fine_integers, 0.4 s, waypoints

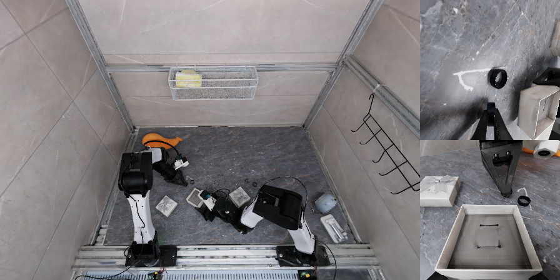R 223 109 19, 51 74 -44, 82 -57 0, 69. L 324 205 19, -21 -65 -73, -41 -62 67, 8. Camera -122 67 901, 64 0 -76, 0 -100 0
22320,10887,1852,-20466,-10736,-12802,6858,32430,20479,1920,23084,-6045,-520,806

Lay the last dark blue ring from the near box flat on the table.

22325,10898,1878,-20442,-10724,-12825,6568,31053,19532,1974,22190,-5724,-893,382
